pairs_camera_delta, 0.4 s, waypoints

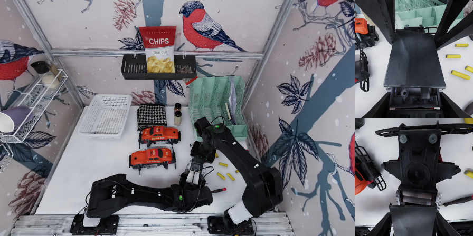R 106 196 822, -18 59 79, 94 35 -5, 54. L 82 274 812, 26 -32 91, 95 23 -19, 62. Camera 903, 3 -64 -77

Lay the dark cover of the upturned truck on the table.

R: position x=+29 y=-32 z=+1 rotation rx=+0.0 ry=+0.0 rz=-0.5 grip=-41 | L: position x=-1 y=-5 z=-5 rotation rx=-0.6 ry=-0.3 rz=+0.3 grip=+25
